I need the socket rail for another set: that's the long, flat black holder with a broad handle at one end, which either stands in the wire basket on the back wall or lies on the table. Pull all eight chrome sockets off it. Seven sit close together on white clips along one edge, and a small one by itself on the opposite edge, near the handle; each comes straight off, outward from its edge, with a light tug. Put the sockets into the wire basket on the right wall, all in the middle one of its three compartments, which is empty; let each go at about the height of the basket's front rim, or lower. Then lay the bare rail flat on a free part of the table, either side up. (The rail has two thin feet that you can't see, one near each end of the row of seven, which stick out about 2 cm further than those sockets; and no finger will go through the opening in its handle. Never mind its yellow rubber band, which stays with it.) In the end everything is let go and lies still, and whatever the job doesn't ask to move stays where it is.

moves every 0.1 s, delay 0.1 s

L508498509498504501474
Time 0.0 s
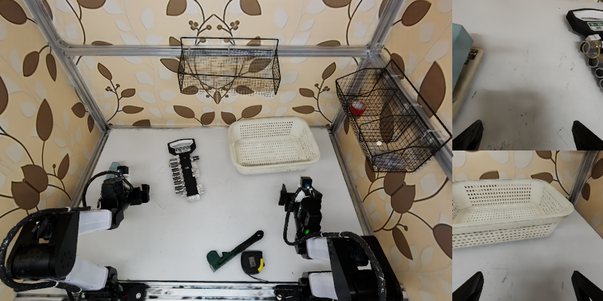C552 R562698362510527596599498490093 L407713371501563577600492506092

L516495519496508502474
L533491535491516505486
L548488546488523508500
L559493542482528512500
L562503530477530514500
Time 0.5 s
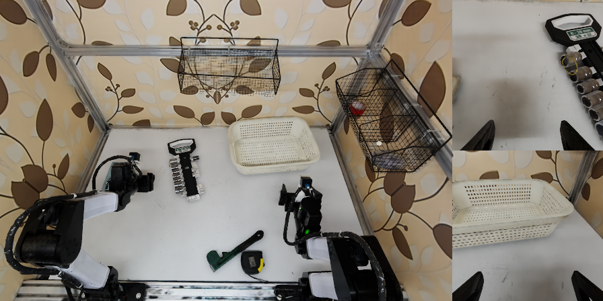C552 R562698362510527596599498490093 L420706387511568573599498487067

L560513511473530517500
L557519498471530519500
L553520485470530521500
L550519479471530522500
L546516471472531523500
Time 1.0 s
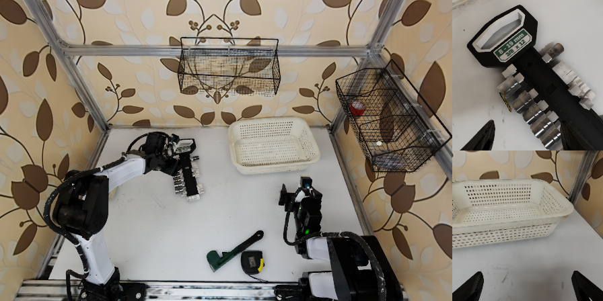C552 R562698362510527596599498490093 L446706395518587547586509449067

L543514465473531524500
L540512459474532525500
L538509454475532525500
L535506450476532524500
L532503447478532523500
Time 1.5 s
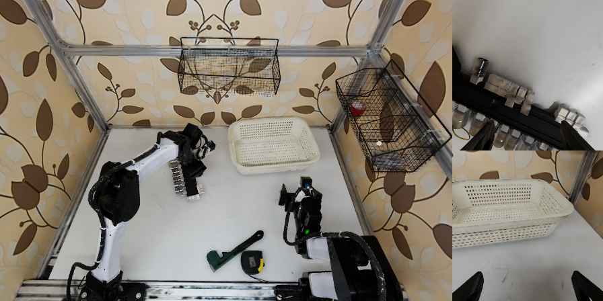C552 R562698362510527596599498490093 L469707388509598520555512417067

L520502452481525519500
L509502459484519516500
L496504471488511512500
L489505481491506509500
L488505488493503507500
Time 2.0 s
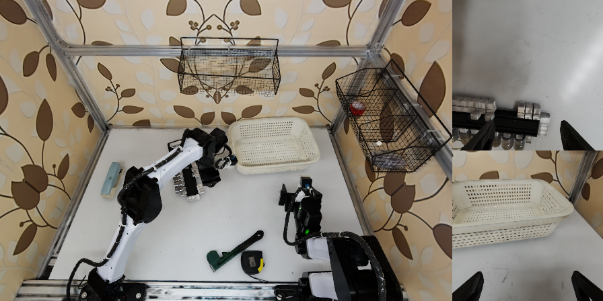C552 R562698362510527596599498490093 L479706377499600508532507406067

L491505491495501505500
L492505493496501504500
L493505494496501504500
L494505495497500503500
L496504496497500503500
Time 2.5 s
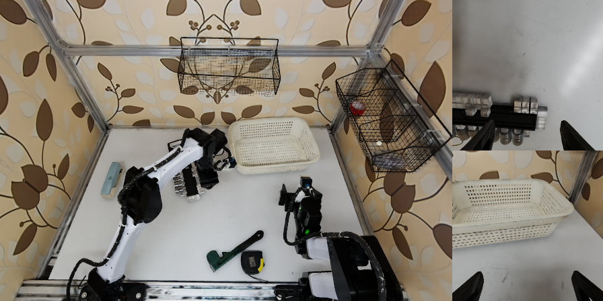C552 R562698362510527596599498490093 L477706375496600504530505405067

L498502499
hold
hold
L500498501
L501498501
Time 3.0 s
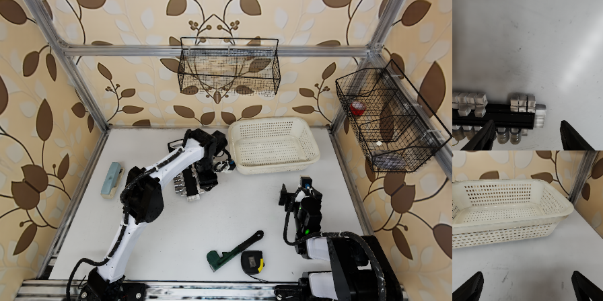C552 R562698362510527596599498490093 L476707375494600503530504405067

L501498501
L501498501
L501498501
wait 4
L499506501501500499500
L499512503502500498500
L498523504503500497500
L498525508505500495500
L499519511506500495500
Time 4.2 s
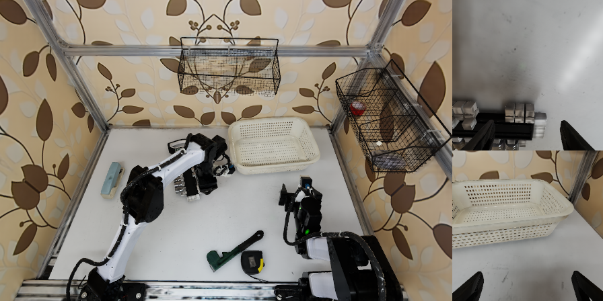C552 R562698362510527596599498490093 L474717373492600500530502405067

L502511514507501496500
L503503514506501499500
L500504509503500504500
L496504503500500509500
L493506499497499513500
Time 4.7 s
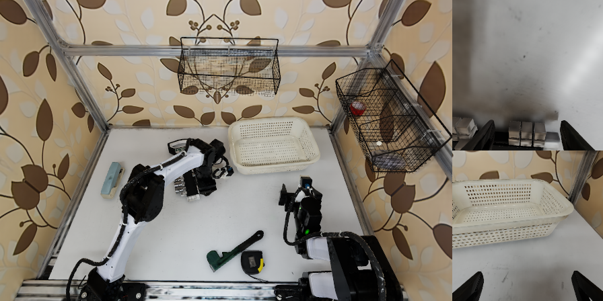C552 R562698362510527596599498490093 L475720378493600505530507405067

L490508494495499513500
L490507490494499512500
L493505488495499509500
L496503490497500506500
L498503491498500504500
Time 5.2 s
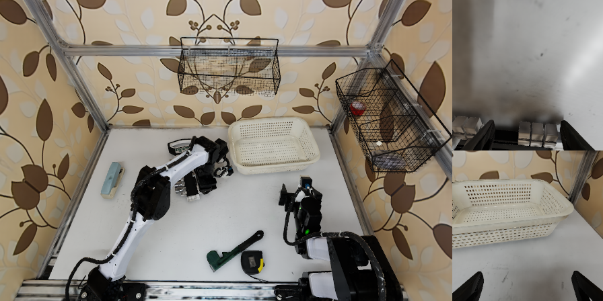C552 R562698362510527596599498490093 L472721378482598502531508405067

L499503492498500503500
L500504493498500502500
L500504493
L500504495
L499504497
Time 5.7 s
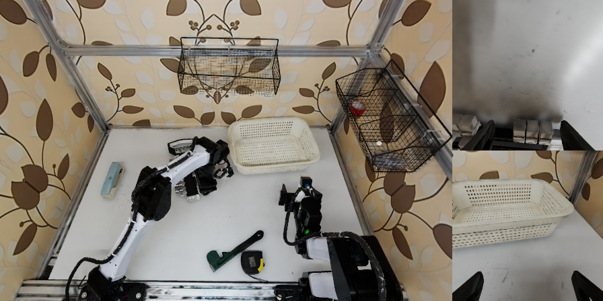C552 R562698362510527596599498490093 L472721377481598501530507405067

L498503498
L498502499
L498502499
hold
hold
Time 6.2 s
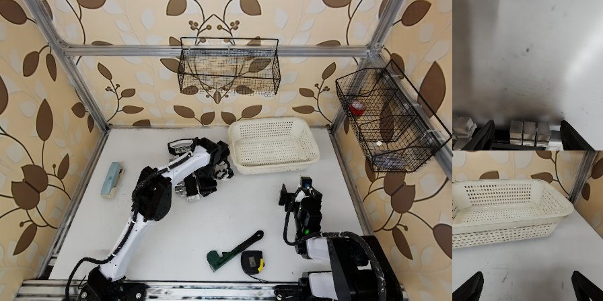C552 R562698362510527596599498490093 L472722376480598501530507405067

hold
hold
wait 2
R500500500500500500460 L500500501500500500460
R500500500500500500460 L500500500500500500460
R507494504499500500472 L500499500500500500460
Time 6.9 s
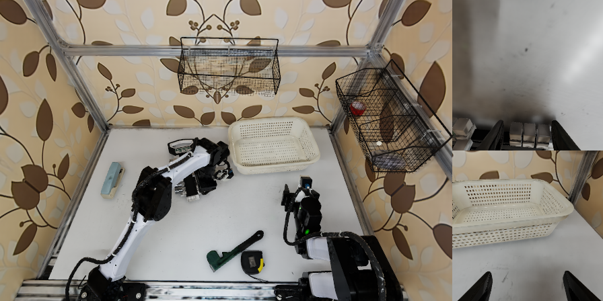C552 R562698362510527596599498490053 L472722376480598500530506405040

R514488509498499499493 L500499501501500500461
R524469511498500498500 L499491500501500500461
R528453512499498497500 L498483499501500500461
R524442501498498497500 L492471492
R518444491495497498500 L487458484
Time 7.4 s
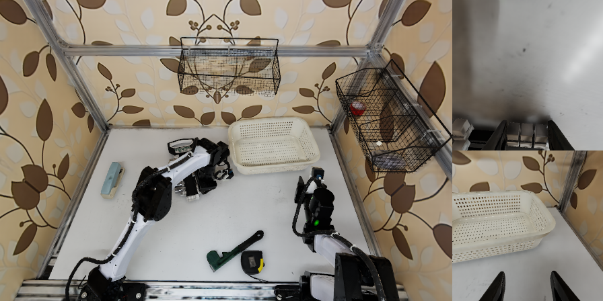C552 R574682366515523596599497485047 L472722376480598500530506405040

R505448477493496499500 L494443478501495494490
R498449469492496500500 L504427477503489487490
R486450461493494501500 L521415484506481478490
R479451458493492501500 L531408488508475473490
R469454457493488503500 L535407492508470471490
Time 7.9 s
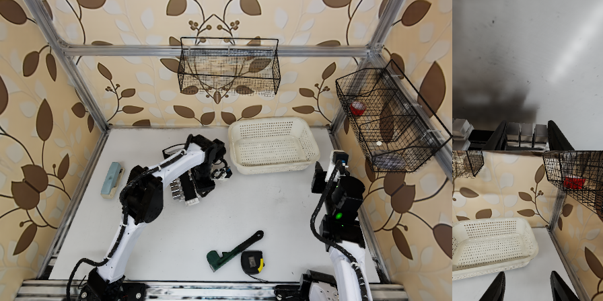C552 R574652356512518598599495488047 L474709366495599491542495410040

R462456459492485504500 L538408494507468470490
R453459468491479506500 L539409497506467470490
R446460475491474507500 L539410499504466469490
R454474486491476507500 L539410501503466468490
R462488494490479507500 L539410503501466467490
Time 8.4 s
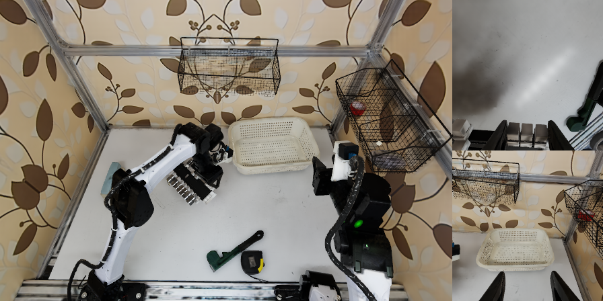C552 R558627344488518598599498512047 L487691364526596492571475434040

R477502497491486506500 L539408507500466466490
R485504497494491504500 L540407509499467465490
R491501495497495503500 L541405512497468464490
R494496495500497502500 L542403513496469462490
R496495496 L543400515494470460490
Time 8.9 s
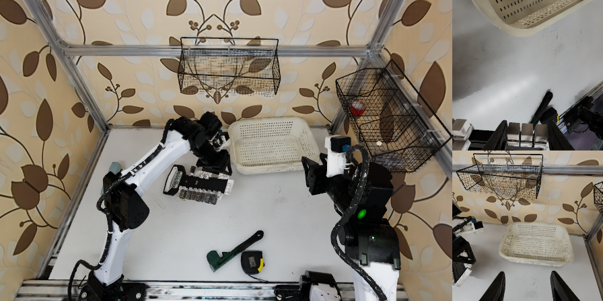C552 R554630344477526594597504522047 L499676367552586499582450473040

R497493497 L543400515492472459490
R497493497 L545397516490475457490
R498494498 L547394517490477454490
R499497498 L552395518488481452490
L555399518487484451490
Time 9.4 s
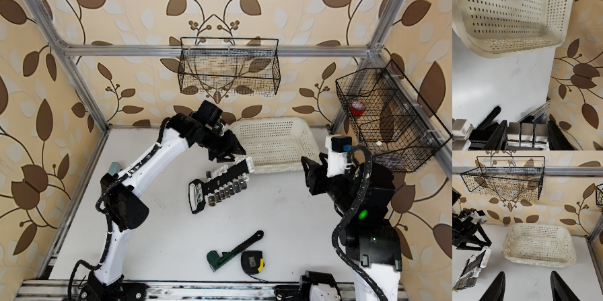C552 R553628343476525594597505523047 L511662375574566510565425514040

L559405515487490451490
L563410512489495450490
L560415505493500453490
L554414499497504455490
L543413492502507459490
